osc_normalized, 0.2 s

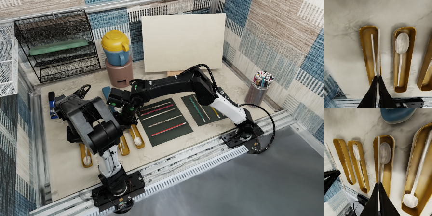R 230 222 54, 8 42 -90, -6 -90 -43, 4. L 232 374 60, 7 1 -100, -15 -99 -2, 4. Camera -382 294 851, 61 -28 -74, -42 -91 0

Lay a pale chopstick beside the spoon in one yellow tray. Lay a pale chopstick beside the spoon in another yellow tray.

[-0.004, 0.008, -0.035, 0.004, 0.003, -0.004, 1.00, 0.005, 0.025, -0.034, -0.002, -0.004, 0.035, 1.00]
